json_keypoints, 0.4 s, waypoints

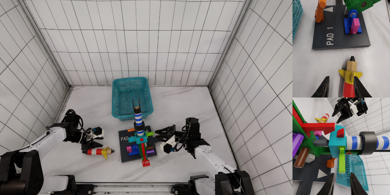R 237 -123 164, 25 93 -25, 50 10 86, 26. L 225 188 98, 9 -71 -70, -99 -13 1, 37. Camera -123 -60 886, 65 0 -76, 0 -100 0
{"right": {"points": [206.4, -234.9, 194.5, 225.6, -125.1, 144.6, 248.2, -120.6, 183.9]}, "left": {"points": [214.0, 273.4, 181.1, 196.8, 184.1, 97.7, 253.7, 191.8, 97.4]}}

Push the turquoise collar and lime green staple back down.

{"right": {"points": [206.6, -234.9, 194.3, 225.9, -125.1, 144.4, 248.3, -120.6, 183.5]}, "left": {"points": [221.7, 200.7, 203.6, 209.9, 89.1, 154.4, 256.9, 100.7, 142.1]}}
